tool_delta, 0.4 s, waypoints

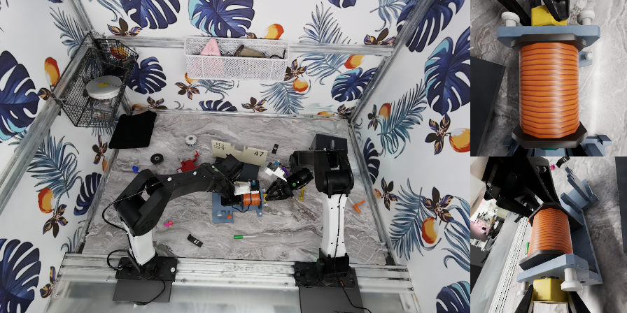R 147 886 411, -86 27 -43, -8 76 64, 30. L 31 882 400, 43 90 4, 7 1 -100, 26. Camera 936, 2 83 56, 100 -2 0

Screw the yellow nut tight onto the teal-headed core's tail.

R497498496501500501486 L500500499499501500486
